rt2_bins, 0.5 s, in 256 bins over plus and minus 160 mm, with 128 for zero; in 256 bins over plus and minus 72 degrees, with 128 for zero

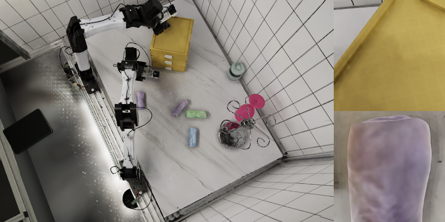R 298 171 31, 39 6 -92, -59 -75 -30, 30. L 487 265 236, 69 -5 -73, -8 -100 0, 0. Camera 163 -364 1391, 10 20 -97, 89 -45 0

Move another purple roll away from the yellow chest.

0 129 129 127 128 128 128 216 128 128 128 128 128 128 255
